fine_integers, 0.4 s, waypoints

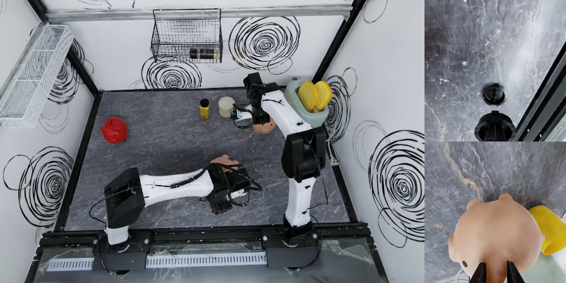R 458 -241 147, 32 -24 -91, 95 6 32, 22. L 114 -51 78, -1 -5 -100, -94 -33 3, 1. Camera -109 -23 915, 51 -1 -86, -3 -100 0
45808,-24057,14676,19083,19505,757,2154,11439,-5058,7771,25198,-17883,309,66

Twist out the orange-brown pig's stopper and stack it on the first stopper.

45571,-25951,14440,18932,18753,-210,0,11654,-3218,6808,25700,-18233,-179,0
